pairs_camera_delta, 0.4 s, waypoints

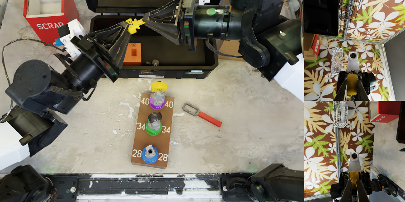R -2 -154 440, -95 -13 28, 22 34 91, 6. L -53 -137 446, 65 -75 13, -21 -34 -92, 15. Camera 721, 2 -35 -94

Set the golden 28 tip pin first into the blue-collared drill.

R: position x=-1 y=+1 z=+1 rotation rx=-0.5 ry=+0.4 rz=-0.2 grip=+21 | L: position x=+1 y=+1 z=+0 rotation rx=+0.0 ry=+0.2 rz=+0.6 grip=-12
